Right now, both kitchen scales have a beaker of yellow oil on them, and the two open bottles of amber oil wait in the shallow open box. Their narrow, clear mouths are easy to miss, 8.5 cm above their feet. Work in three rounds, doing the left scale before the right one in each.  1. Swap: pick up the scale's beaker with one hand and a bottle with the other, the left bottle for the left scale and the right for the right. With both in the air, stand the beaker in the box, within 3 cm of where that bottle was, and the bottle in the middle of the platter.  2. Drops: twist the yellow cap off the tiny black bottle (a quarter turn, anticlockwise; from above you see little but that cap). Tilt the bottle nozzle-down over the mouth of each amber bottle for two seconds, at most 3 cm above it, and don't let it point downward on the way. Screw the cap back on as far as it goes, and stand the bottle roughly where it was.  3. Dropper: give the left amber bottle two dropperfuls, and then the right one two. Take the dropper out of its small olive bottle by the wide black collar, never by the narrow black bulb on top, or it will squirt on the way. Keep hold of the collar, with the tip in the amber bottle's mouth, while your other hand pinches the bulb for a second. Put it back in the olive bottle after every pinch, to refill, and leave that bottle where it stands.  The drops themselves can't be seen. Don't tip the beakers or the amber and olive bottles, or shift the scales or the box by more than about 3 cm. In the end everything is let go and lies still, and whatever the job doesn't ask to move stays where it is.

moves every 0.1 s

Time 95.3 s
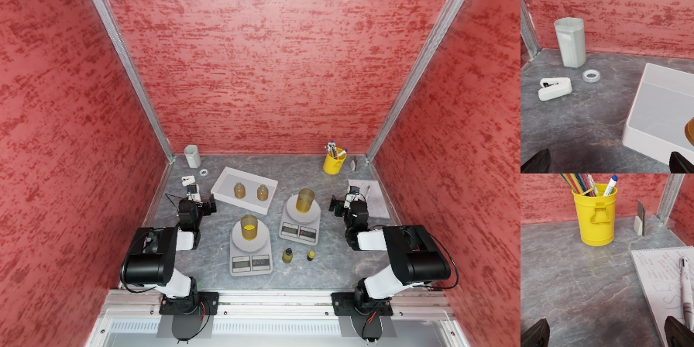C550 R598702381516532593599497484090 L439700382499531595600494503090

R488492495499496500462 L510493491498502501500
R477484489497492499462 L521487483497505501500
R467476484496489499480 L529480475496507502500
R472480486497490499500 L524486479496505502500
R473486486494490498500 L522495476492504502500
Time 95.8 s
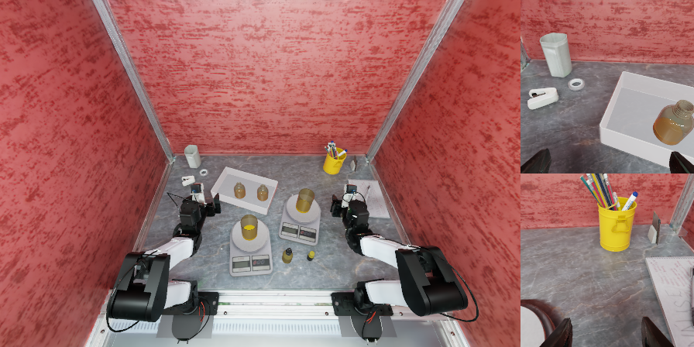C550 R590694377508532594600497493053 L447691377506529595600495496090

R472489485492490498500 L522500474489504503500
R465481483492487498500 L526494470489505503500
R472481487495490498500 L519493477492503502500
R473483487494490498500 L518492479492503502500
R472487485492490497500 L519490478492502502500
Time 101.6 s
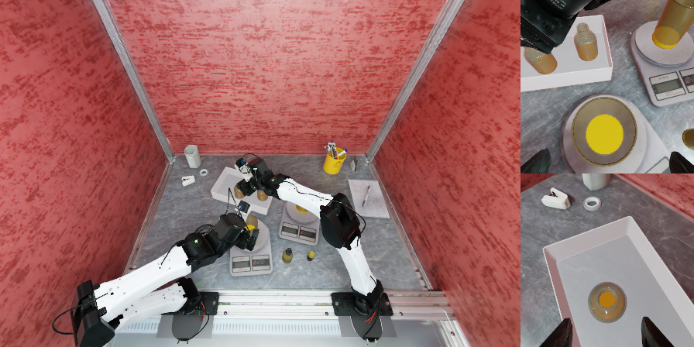C550 R483694396444564553568500573053 L491684339538565566587498451090

R492517509 L503524512
R492509508 L502521511
R491500509503501503500 L503516510
R490499510503501503500 L502517511
R492502509503501502500 L501518509
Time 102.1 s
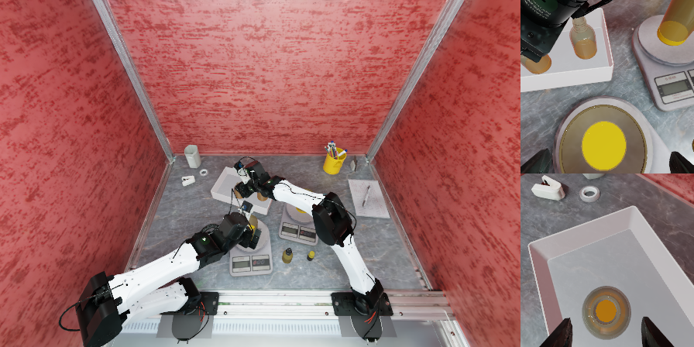C550 R480701398444565552568500573053 L493689342538565566587498451090

R493505507 L500516508
R495505506 L499516507
R494503506 L499517507
R494502507502501502500 L498517507
R494500506502501502500 L498515506
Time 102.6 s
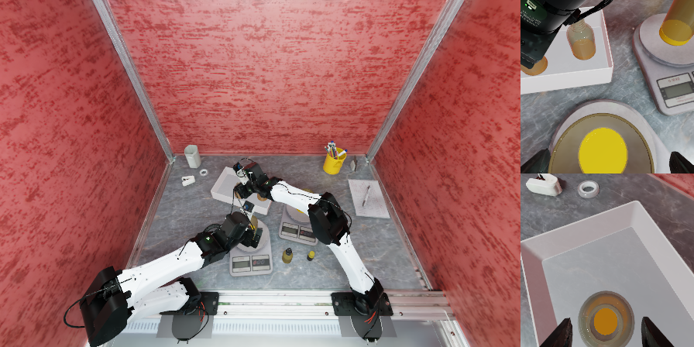C550 R479705399444565552568500573053 L494692344538565566587498451090

R496498505502501502500 L497512504
R497496503502501502500 L496511503
R497495503502501502500 L495511502
R497495503502501502500 L495512502499499503500
R497495503502501502500 L495512501499499503500
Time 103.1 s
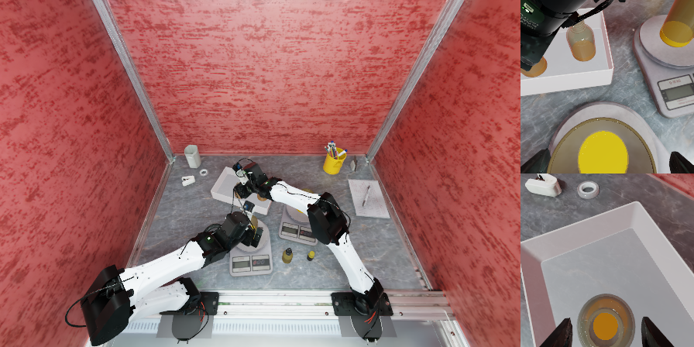C550 R478705400444565552568500573053 L494693345538565566587498451090

R498496503 L495510501499500503500
R499497502 L496505501
R500499501 L499501501
hold
hold
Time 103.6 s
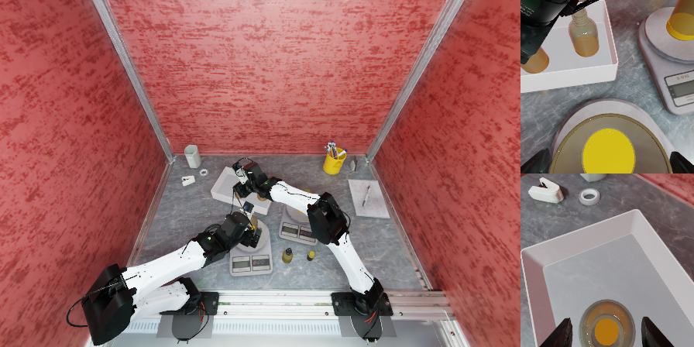C550 R478704400443563553568500573053 L493695345537566566587500451090

hold
hold
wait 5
R501502500500500499460 L500500500500499500462
R501502500500500499460 L500500500500499500462
R501502500500500499478 L499500500500499500479
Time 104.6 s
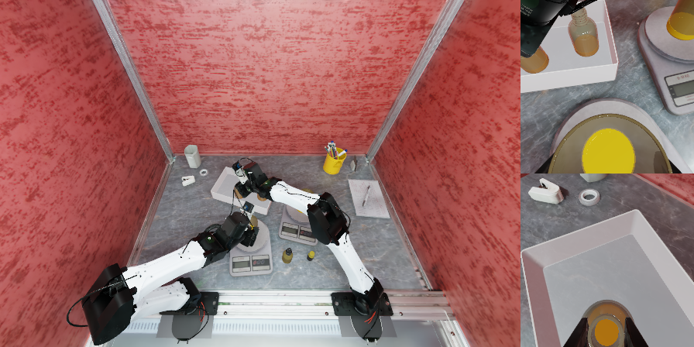C550 R477704400443563553568500573026 L493695345537566566587500451066

R501501500500500500487 L499500501500499500487
R501496500500500500487 L499495500500500500487
R501490500500500500487 L499489500500500500487
R501476499 L499482500
R501464499 L499477500
R501459499 L501475501
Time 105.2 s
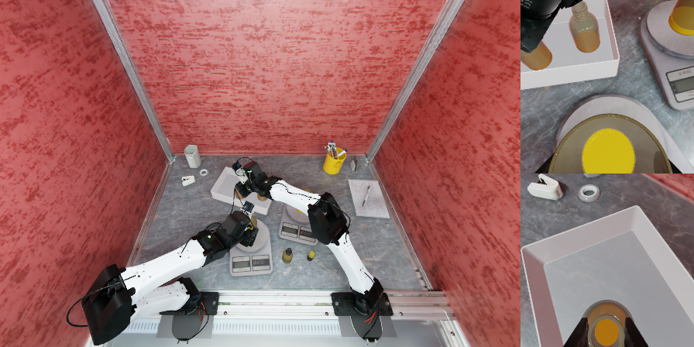C550 R478703400444565551568501573026 L492694345535568564587501451066

R499453501 L502472503503500497490
R499452502503500502490 L503473503503500497490
R499452502503500503490 L503473503503500497490
R499454502504500503490 L503474503503500496490
R499460501503500503490 L503475504504499496490
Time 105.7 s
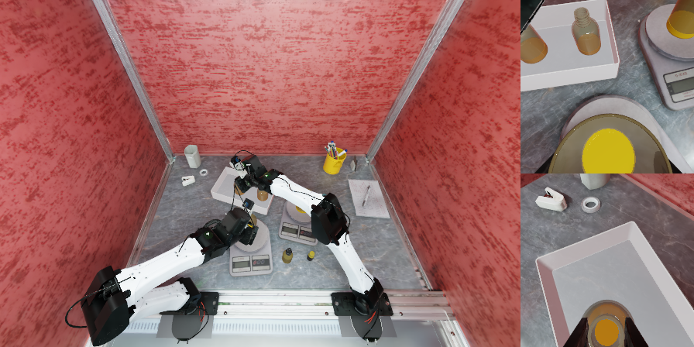C550 R478695400445566551568500573026 L492691344534569563587501451066

R500464500503500503490 L503477504504500496490
R499464501503499503490 L503477504504500496490
R499463501504499503490 L503473504504500496490
R498460502504499504490 L504470504504500495490
R498465502504499504490 L504471504505500495490
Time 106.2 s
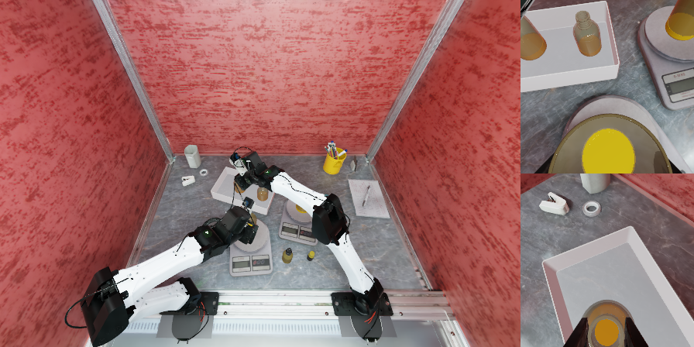C550 R478690400445566551569501573026 L492688344534570563587501451066

R498471502504499503490 L504476504504500495490
R499476502503499503490 L503481503504500496490
R499477502503499503490 L503482504504500496490
R498477502504500503490 L504481504504500496490
R498477503504499504490 L504480504504500496490
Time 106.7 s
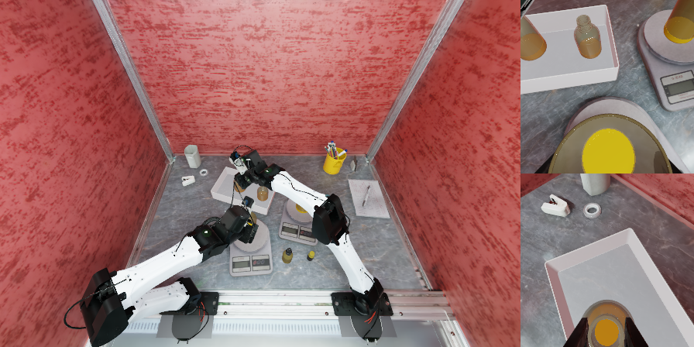C550 R478688399445567551569501573026 L492687344535569564587501451066

R498479503504499504490 L503482504504500496490
R498482502503500503490 L502488503503499497490
R498484501503500503490 L501495501
R499486501503500502490
R500491501
